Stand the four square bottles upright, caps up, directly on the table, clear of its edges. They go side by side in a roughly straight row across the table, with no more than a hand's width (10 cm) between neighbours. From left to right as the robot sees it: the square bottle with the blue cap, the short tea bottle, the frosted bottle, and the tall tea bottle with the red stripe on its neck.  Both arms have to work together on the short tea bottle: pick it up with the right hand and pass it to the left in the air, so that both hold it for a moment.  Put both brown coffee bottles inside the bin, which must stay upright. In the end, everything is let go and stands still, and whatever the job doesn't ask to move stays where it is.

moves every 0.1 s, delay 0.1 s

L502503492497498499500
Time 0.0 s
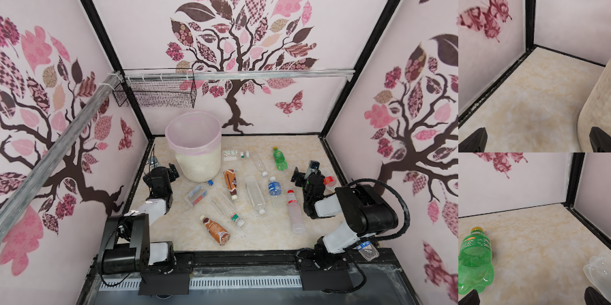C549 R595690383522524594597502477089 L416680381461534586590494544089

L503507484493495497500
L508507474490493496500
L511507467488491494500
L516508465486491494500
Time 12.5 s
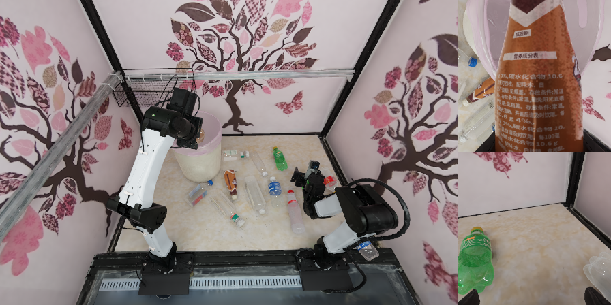C549 R595690383522525594597502477089 L469625381514578561518438576059

L515480550514502485500
L514480544513502486500
L514478539513502487500
L512478538513501487500
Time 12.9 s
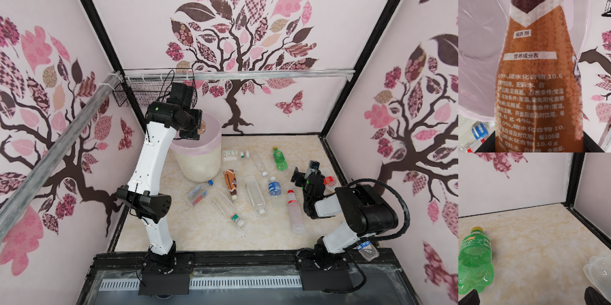C549 R595690383522525594597502477089 L469625392520575563511434574059

L511482535512501489500
L511482532512501489500
L511481530512502490500
L510479528512502491500
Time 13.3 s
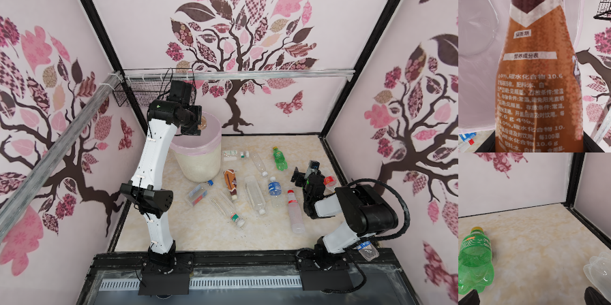C549 R595690383522525594597502477089 L469625398523572565507432573059

L510480527512502492500
L509480526512501492500
L509482525511501492500
L508482525511501492500
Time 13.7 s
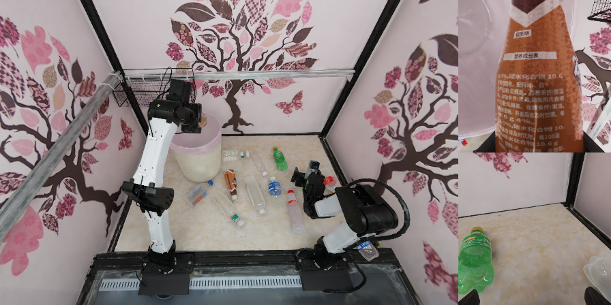C549 R595690383522525594597502477089 L470625401525570566505431572059

L508482523511501493500
L509481520511502494500
L509480518511502494500
L509481517510502494500
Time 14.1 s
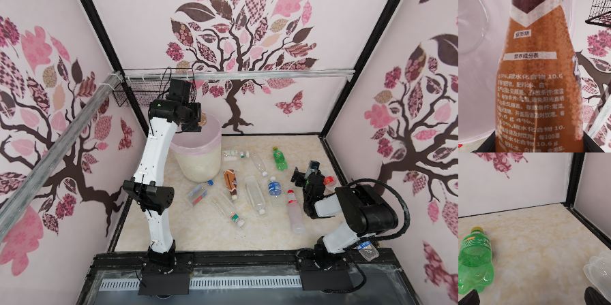C549 R595690383522525594597502477089 L469625403525570567503430572059

L509481516510502494500
L509481516510502495500
L507483515510502496500
L506485513508501497500
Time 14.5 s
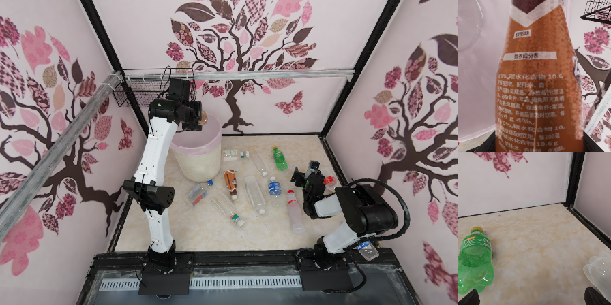C549 R595690383522525594597502477089 L470624404527567569502428570059

L504489509506501497500
L502493506504500498500
L501496503
hold
